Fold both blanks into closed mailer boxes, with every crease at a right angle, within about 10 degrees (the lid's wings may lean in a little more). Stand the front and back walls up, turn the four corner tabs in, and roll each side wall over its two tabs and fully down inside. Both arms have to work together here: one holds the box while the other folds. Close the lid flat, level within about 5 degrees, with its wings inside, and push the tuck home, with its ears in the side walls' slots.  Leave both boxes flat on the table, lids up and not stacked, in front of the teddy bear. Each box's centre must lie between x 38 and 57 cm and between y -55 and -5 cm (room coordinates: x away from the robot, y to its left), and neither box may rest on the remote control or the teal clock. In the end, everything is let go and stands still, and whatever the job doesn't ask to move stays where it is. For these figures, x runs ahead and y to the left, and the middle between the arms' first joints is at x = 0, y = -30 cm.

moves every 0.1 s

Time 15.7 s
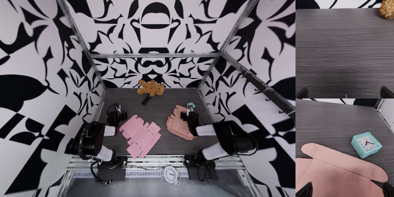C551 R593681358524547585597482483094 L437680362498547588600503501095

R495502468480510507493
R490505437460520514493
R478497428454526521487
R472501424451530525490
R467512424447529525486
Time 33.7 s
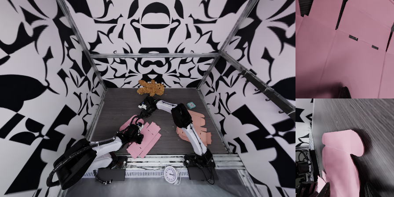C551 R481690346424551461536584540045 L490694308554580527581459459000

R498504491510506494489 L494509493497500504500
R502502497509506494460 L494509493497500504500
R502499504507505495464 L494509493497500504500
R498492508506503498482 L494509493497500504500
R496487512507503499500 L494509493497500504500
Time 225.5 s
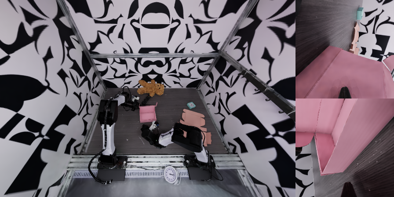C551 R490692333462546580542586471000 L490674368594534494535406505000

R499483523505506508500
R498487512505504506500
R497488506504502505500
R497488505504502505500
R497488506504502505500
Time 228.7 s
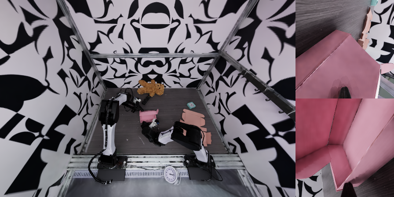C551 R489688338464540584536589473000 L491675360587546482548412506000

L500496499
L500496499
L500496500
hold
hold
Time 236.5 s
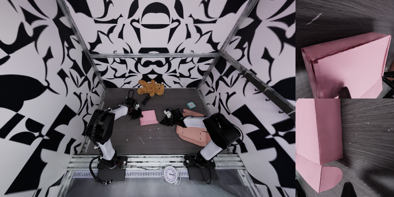C551 R528690336431570518572569506000 L489684350560579513579439508000

R497495501501498503500 L499513506502500503500
R497495501500498503500 L498513505501500503500
R497496501500498503500 L498513503500499503500
R497496501 L497513502500499504500
R498497502 L497513502500499504500
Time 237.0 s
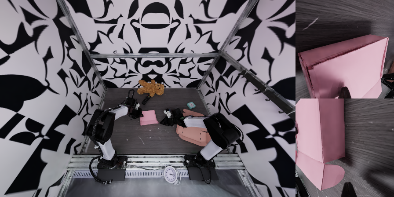C551 R528690336429568517570571507000 L489684352560579514579439506000

R498498502 L496513501499499504500
R499498502 L495513501499499504500
L495513500499499504500
L495513500499499504500
L495513500499499504500
R491500504499499501500 L495513501499499504500
R481499507497497502500 L495513500499499504500
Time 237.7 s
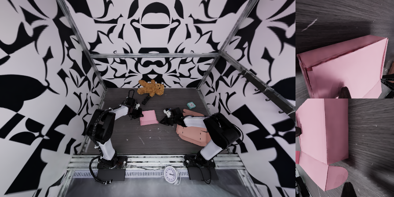C551 R526688338428567517569572509000 L490684352560578514579439506000

R475501504497496503500 L495513500499499504500
R475509495495497502500 L495513500499499504500
R484513488494498500500 L495513500499499504500
R491511491495500500500 L495513500499499504500
R511506495498502498500 L495513500499499504500
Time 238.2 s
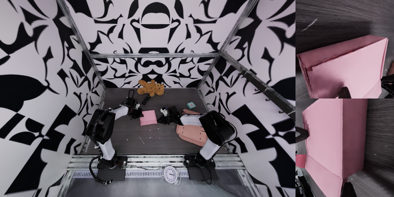C551 R520688338426565514567574510000 L490684352560578514579439506000

R528503497501504496500 L495513500499499504500
R526504495501503496500 L495513500499499504500
R520504493500502496500 L495513500499499504500
R508506492499500497500 L495513500499499504500
R505509490498499497500 L495513500499499504500
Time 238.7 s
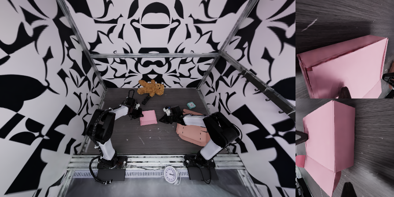C551 R526687340427566518568573510000 L490684352560578514579438506000

R505509490497500497500 L495513500499499504500
R504509490497500497500 L495513500499499504500
R504508491497500498500 L495513500499499504500
R503505495 L495513500499499504500
R501502498 L495513500499499504500
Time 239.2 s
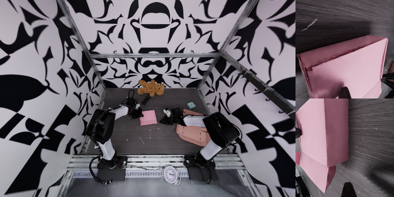C551 R527689337428567516569572509000 L490684352560578514579438506000

L495513500499499504500
L495513500499499504500
L495513500499499504500
R501489506504523506500 L495513500499499504500
R503479511507546512500 L495513500499499504500
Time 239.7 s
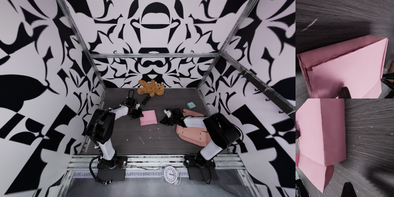C551 R528690335430568522570571503000 L490684352560578514579438506000

R505476503508557516500 L495513500499499504500
R506470507510561519500 L495513500499499504500
R500474512509563523500 L495513500499499504500
R495481513508566525500 L495513500499499504500
R489490510508563523500 L495513500499499504500
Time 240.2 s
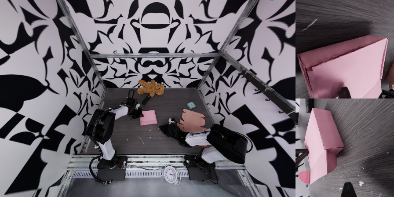C551 R526688327446559560556578472000 L490684352560578514579438506000

R491500504507560519500 L495513500499499504500
R483500513508550513500 L495513500499499504500
R473499521508539507500 L495513500499499504500
R478499532505525504500 L495513500499499504500
R488502536502514503500 L495513500498499504500
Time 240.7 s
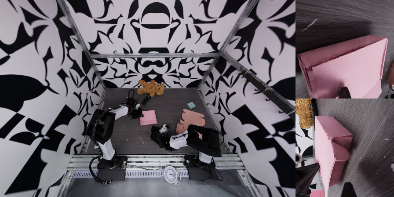C551 R510689328472550582526586457000 L490684352560578514579438506000

R506505527501509501500 L495513500499499504500
R515507519501507500500 L495513500499499504500
R514507509501504500500 L495513500499499504500
R516507506500503499500 L495513500499499504500
R513506505 L495513500498499504500
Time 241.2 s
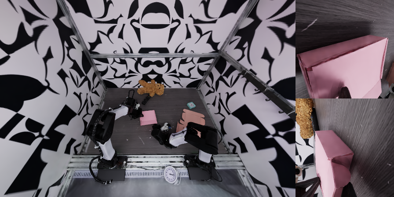C551 R515690333478550584524586455000 L490684352560578514579438506000

R507503506 L495513500499499504500
R502500505 L495513500499499504500
R501499504 L495513500499499504500
R501499504 L495513500499499504500
R501499504 L495513500498499504500
R501499504 L495513500499499504500
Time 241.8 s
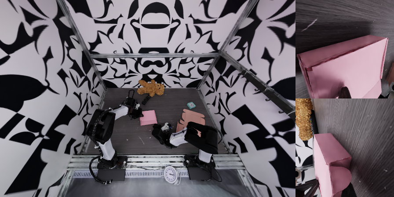C551 R516690334478550584524586455000 L490684352560578514579438506000

R501500503 L495513500499499504500
R501501502 L495513500499499504500
L495513500498499504500
R501502501 L495513500499499504500
R501502500 L495513500499499504500
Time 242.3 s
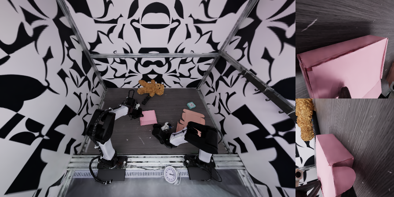C551 R516690334478549584523587455000 L490684352560578514579438506000

R501502500 L495513500499499504500
R501502500 L495513500499499504500
R501502500 L495513500498499504500
L495513500498499504500
L495513500499499504500
L495513500499499504500
L495513500498499504500
L495513500498499504500
L495513500499499504500
L495513500499499504500
L495513500499499504500
L495513500498499504500
L495513500498499504500
L495513500499499504500
R496500495 L495513500499499504500
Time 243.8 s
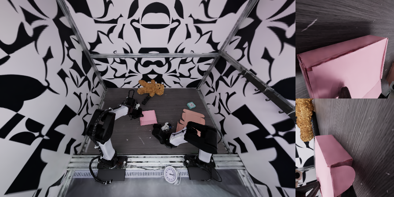C551 R516690334479549584523586455000 L490684352560578514579438506000

R493500491501501500500 L495513500499499504500
R497497477501494498500 L495513500498499504500
R501496464501487497500 L495513500498499504500
R506496470500489498500 L495513500498499504500
R503491484501492501500 L495513500499499504500
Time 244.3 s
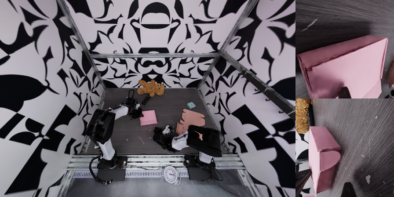C551 R517692326476551583532584457000 L490684352560578514579438506000

R494489496501496504500 L495513500499499504500
R494492497501497504500 L495513500498499504500
R495493497500497504500 L495513500498499504500
R496493497500497504500 L495513500499499504500
R496494497500497503500 L495513500499499504500
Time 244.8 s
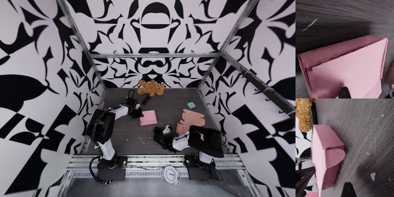C551 R517690326473549583531586459000 L490684352560578514579438506000

R497496497500498502500 L495513500498499504500
R497499498 L495513500498499504500
R499500498 L495513500499499504500
L495513500498499504500
L495513500498499504500
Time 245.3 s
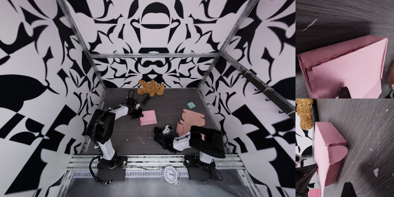C551 R516689325471549582530586459000 L490684352560578514579438506000

L495513500498499504500
R503496494496482487500 L495513500498499504500
R506491488493465474500 L495513500499499504500
R508482487492454467500 L495513500498499504500
R508481486492449464500 L495513500498499504500
R503492497491447467500 L494508499498497504500
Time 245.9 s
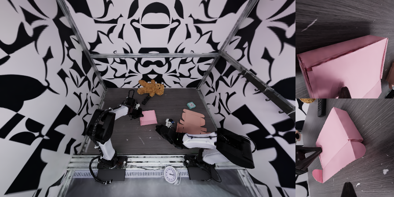C551 R518679324457558569558576471000 L490684352560578514579438506000

R496496510491446472500 L493504498497495504500
R493497522490448478500 L491500498496493506500
R491496523490448482500 L488497498497491507500
R487506525485458489500 L487489492499490514500
R485515528482468495500 L485482486501489520500
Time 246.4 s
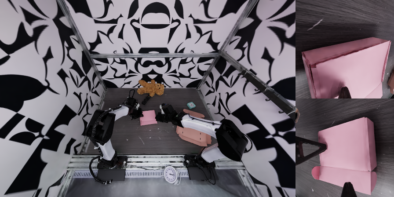C551 R516672340446575538582557505000 L489684352556581516581442510000

R485523532479476498500 L481475482503487524500
R485524536479481500500 L480468482505485525500
R490524523485487501500 L498471465510490527500
R495526508491492502500 L516477448513496531500
R500526492493495501500 L515484457509498522500
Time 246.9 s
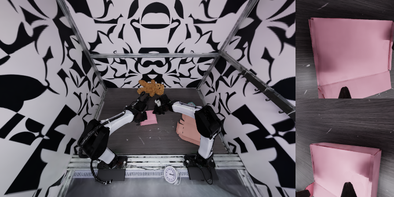C551 R512680356442580514581557512000 L494676337523593529596474506000

R500525492494497500500 L499490478505495513500
R500526494494499500500 L480493502503490506500
R500526496495499500500 L480492506502491503500
R500521496495499501500 L488492501501495501500
R499516497496499501500 L493492499501497500500
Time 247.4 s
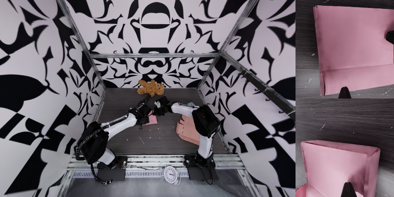C551 R512685355442580512581557512000 L492675335513593534598483511000

R500515496496499501500 L497493499
R501515496495500500500 L500497499
R501515496495500500500
R501515495495500499500
R502515496495500499500
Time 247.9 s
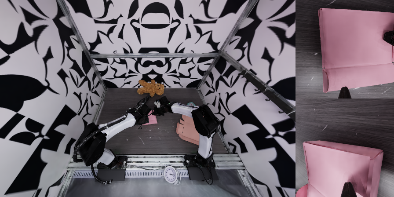C551 R511685355440579512580559513000 L491674335512593534598483512000

R503515495495500498500
R504514495495500498500
R504515495495501497500
R504514495495501497500
R504514495496501497500
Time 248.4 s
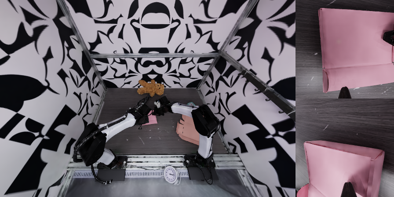C551 R510685355439578511579560513000 L491674335512593534598483512000

R504514495496501497500
R504514495496501497500 L498511500500499502500
R504514495496501496500 L495522500500498505500
R504514495496501496500 L491522498500499506500
R504514495496501496500 L488518498500500505500
R504514495496501496500 L489508500501501500500
R504514495496501496500 L491501503503502494500
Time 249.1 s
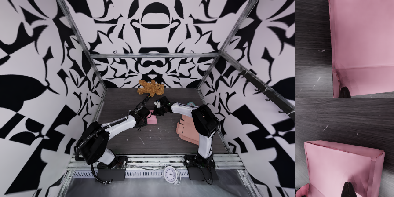C551 R510685355439578511579560513000 L486681332508595531598488513000

R504514495496501496500 L495494505504504485500
R504514495496501496500 L501489505505506477500
R504514495496501496500 L506487505506508467500
R504514495496501496500 L508486504507510459500
R504514495496501496500 L506489504507510457500
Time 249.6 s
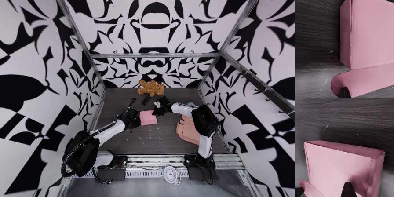C551 R510685355439578511579560513000 L480682332530590533592464514000

R504514495496501496500 L506489506507509457500
R504514495496501496500 L510493508508508466500
R504514495496501496500 L511496509508507475500
R504514495496501496500 L515499509507507482500
R504514495496501496500 L515503508506507485500
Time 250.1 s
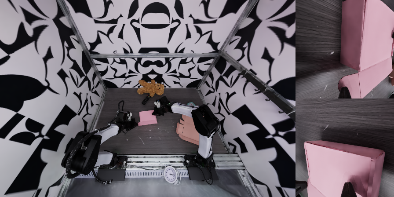C551 R510685355439578511579560513000 L478686332560573533573433514000

R504514495496501496500 L513503507505505487500
R504514495496501496500 L513502506504504489500
R504514495496501496500 L513500505503503492500
R504514495496501496500 L512500504502503494500
R504514495496501496500 L511498502502503496500
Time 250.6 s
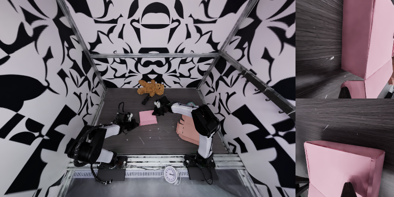C551 R510685355439578511579560513000 L480690333565569533569429514000

R504514495496501496500 L509497501502503496500
R504514495496501496500 L508496501502503496500
R504514495496501496500 L508497500502503497500
R504514495496501496500 L508497500501503497500
R504514495496501496500 L507497499501503497500
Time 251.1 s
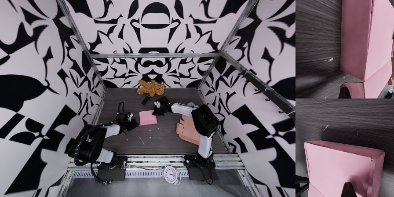C551 R510685355439578511579560513000 L480690333565568533568428513000

R504514495496501496500 L506497499501502497500
R504514495496501496500 L505498500501502498500
R504514495496501496500 L503499500
R504514495496501496500
R504514495496501496500
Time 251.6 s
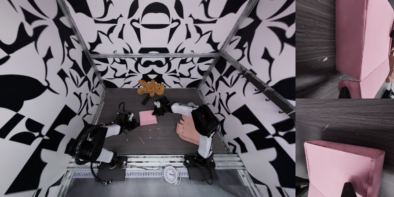C551 R510685355439578511579560513000 L482689333568566532567426511000

R504514495496501496500
R504514495496501496500
R504514495496501496500 L501499501
R504514495496501496500 L503499501
R504514495496501496500 L502499501
R504514495496501496500 L501499502
R504514495496501496500 L499500503
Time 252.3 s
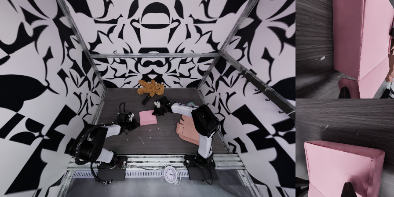C551 R510685355439578511579560513000 L482689333568566531566426511000

R504514495496501496500 L499499503
R504514495496501496500 L499499503
R504514495496501496500 L499500503
R504514495496501496500 L500499503
R504514495496501496500 L500499503
R504514495496501496500 L500499503
R504514495496501496500 L499499503
R504514495496501496500 L500499503
R504514495496501496500 L500499503
R504514495496501496500 L500499502
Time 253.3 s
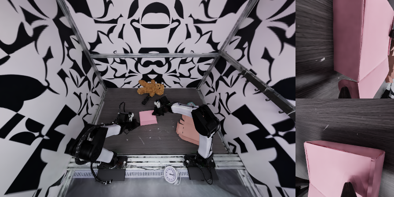C551 R510685355439578511579560513000 L482689333568566532567426511000

R504514495496501496500
R504514495496501496500
R504514495496501496500
R504514495496501496500 L484503490497498505500
R504514495496501496500 L468505480494497510500
R504514495496501496500 L468484486496491516500
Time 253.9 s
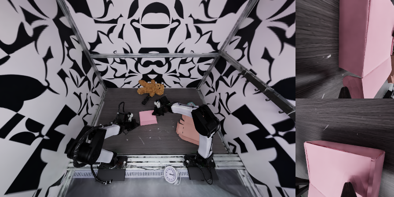C551 R510685355439578511579560513000 L479688332564569533570429514000

R504514495496501496500 L474464494500485521500
R504514495496501496500 L511456508507485518500
R504514495496501496500 L543457518513485513500
R504514495496501496500 L558492515507490507500
R504514495496501496500 L558517515503493503500
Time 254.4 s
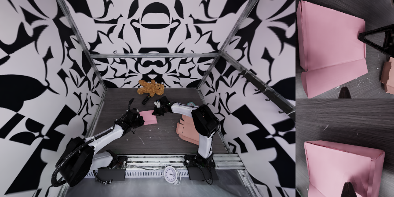C551 R510685355439578511579560513000 L492673334552573545579439507000

R504514495496501496500 L532524511502493502500
R504514495496501496500 L513516505504493501500
R504514495496501496500 L502502504507494499500
R504514495496501496500 L498505501505496499500
R504514495496501496500 L494510500505495500500
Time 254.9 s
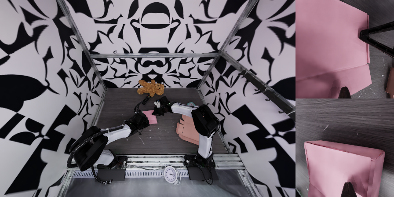C551 R510685355439578511579560513000 L501681335548573548580441510000

R504514495496501496500 L494512502506494500500
R504514495496501496500 L495514503507493501500
R504514495496501496500 L495514504508493501500
R504514495496501496500 L494511507509492501500
R504514495496501496500 L493510508509491500500
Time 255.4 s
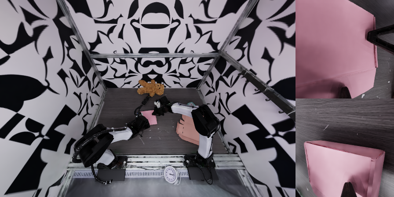C551 R510685355439578511579560513000 L501686335545570556580441510000

R504514495496501496500 L492509510510490501500
R504514495496501496500 L492508510511490501500
R504514495496501496500 L491508508510491502500
R504514495496501496500 L491509506508492502500
R504514495496501496500 L491509504505495502500
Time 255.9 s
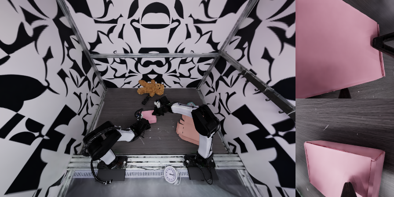C551 R510685355439578511579560513000 L501689338540565565580441510000

R504514495496501496500 L491509503502497502500
R505514495496501496500 L489506508501497502500
R505514495496501496500 L488504512501497502500
R505514495496501496500 L490503510501498502500
R505514495496501496500 L492501509
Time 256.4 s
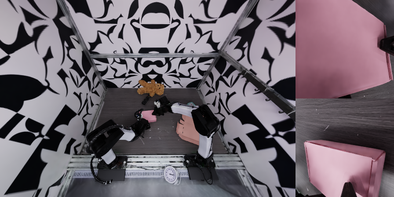C551 R510685355438578511579560513000 L500691339539565565581442510000

R505514494495501496500 L494499508
R505514494495501496500 L494498507
R505514494495501496500 L494498507
R505514494495501496500 L494498507
R505514494495501496500 L495498507
